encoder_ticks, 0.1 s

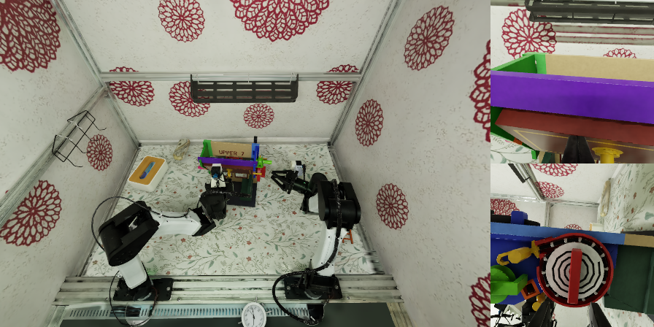R joints -7 116 41 78 -70 91, 402 -194 157, 45 89 3, 7 0 -100, 30. L joints -52 103 48 57 -53 0, 376 33 227, 100 1 4, 1 -100 2, 0. Camera -130 -64 879, 64 0 -77, -1 -100 0
1967,3365,2515,2934,1255,3085,30,1452,3222,2597,2697,1443,2052,0

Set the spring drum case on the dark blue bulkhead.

1967,3365,2515,2934,1255,3085,30,1419,3203,2551,2677,1410,2031,0
